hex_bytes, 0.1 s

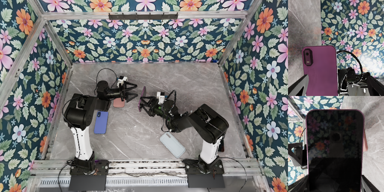R -11 836 454, -83 14 53, 9 99 -11, 72. L -56 805 513, 99 1 14, 0 -100 3, 94. Camera 970, -1 86 51, 100 1 0

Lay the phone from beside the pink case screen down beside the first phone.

7FC8077FE8008008006BE800800800800800800017
